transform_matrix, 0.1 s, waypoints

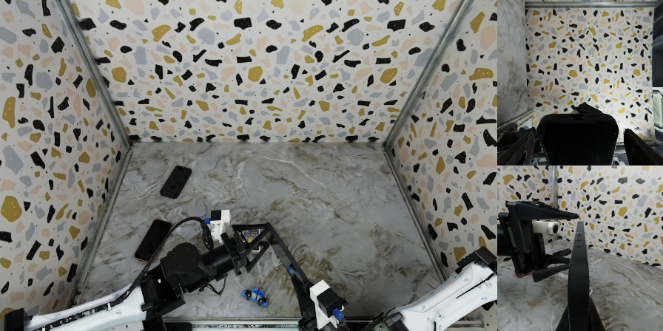R 58 -54 288, 88 48 -1, 48 -87 8, 10. L 147 19 306, 47 -88 6, -2 5 100, 82. Camera -138 62 889, 65 -1 -76, 0 -100 1
right matrix: -0.032 0.480 0.877 0.058 0.068 -0.874 0.481 -0.054 0.997 0.075 -0.005 0.288; gripper: 0.010
left matrix: 0.884 -0.024 0.467 0.147 0.468 0.050 -0.882 0.019 -0.002 0.998 0.055 0.306; gripper: 0.082

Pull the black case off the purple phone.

right matrix: -0.038 0.473 0.880 0.058 0.074 -0.877 0.475 -0.054 0.997 0.083 -0.002 0.287; gripper: 0.000
left matrix: 0.886 -0.030 0.463 0.147 0.463 0.047 -0.885 0.019 0.004 0.998 0.055 0.304; gripper: 0.083
